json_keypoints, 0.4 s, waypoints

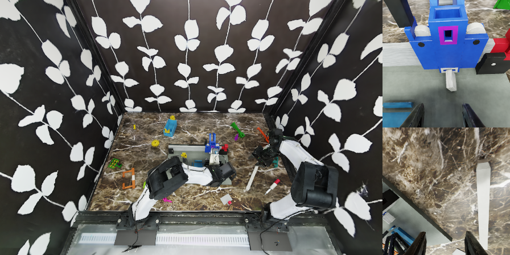R 287 -293 92, 14 33 -93, -69 -64 -33, 42. L 301 -63 60, 83 -1 -55, -2 -100 -2, 43. Camera -124 59 883, 63 0 -77, 1 -100 1
{"right": {"points": [270.0, -332.7, 204.3, 308.1, -273.3, 102.4, 265.4, -313.2, 82.0]}, "left": {"points": [200.7, -62.5, 125.7, 300.1, -94.7, 58.8, 301.5, -31.9, 60.3]}}

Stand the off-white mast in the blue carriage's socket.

{"right": {"points": [280.6, -334.8, 197.5, 276.1, -289.9, 82.0, 240.3, -341.5, 80.4]}, "left": {"points": [200.8, -62.6, 125.8, 300.1, -95.3, 58.9, 301.6, -31.5, 60.4]}}
